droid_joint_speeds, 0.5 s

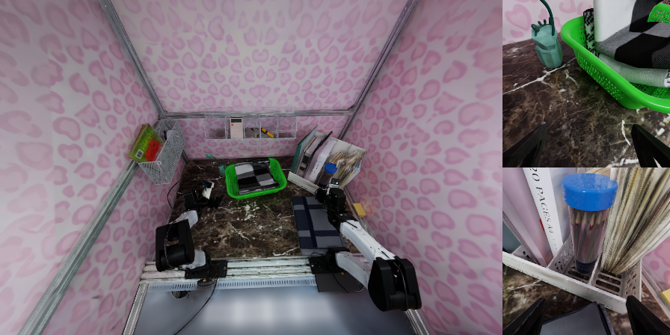R joints 1 58 25 6 18 7, 328 -352 146, 84 -30 -45, -32 -95 4, 79. L joints 13 84 32 15 39 22, 368 283 94, 75 -46 -48, -49 -87 6, 88. Camera -108 66 898, 64 0 -77, -3 -100 -2

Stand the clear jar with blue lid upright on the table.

[0.11, 0.29, -0.02, 0.48, 0.23, 0.01, 0.13, 0.16, 0.60, 0.36, 0.30, 0.35, 0.07, 0.05]
